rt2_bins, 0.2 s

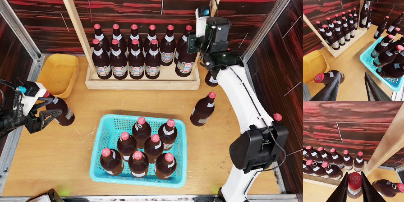R 574 -196 332, 90 16 -41, 17 -98 0, 28. L 287 280 289, 58 -63 -52, -74 -67 0, 55. Camera -7 -12 867, 48 -4 -88, -1 -100 3

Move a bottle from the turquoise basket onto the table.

0 134 135 127 127 130 127 255 121 110 127 134 133 120 102
